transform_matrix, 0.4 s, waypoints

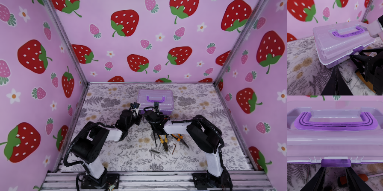R 405 -15 56, 86 -4 -51, -5 -100 0, 45. L 390 94 93, 80 -47 -37, -50 -86 0, 0. Camera -117 65 880, 64 0 -77, -1 -100 -1
right matrix: 0.514 -0.052 0.856 0.405 -0.029 -0.999 -0.043 -0.015 0.857 -0.003 -0.515 0.056; gripper: 0.045
left matrix: 0.316 -0.505 0.803 0.390 -0.184 -0.863 -0.470 0.094 0.931 0.000 -0.366 0.093; gripper: 0.000

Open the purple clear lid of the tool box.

right matrix: 0.518 -0.043 0.854 0.406 -0.024 -0.999 -0.036 -0.012 0.855 -0.002 -0.518 0.054; gripper: 0.032
left matrix: 0.299 -0.495 0.816 0.398 -0.173 -0.869 -0.463 0.091 0.938 -0.002 -0.346 0.096
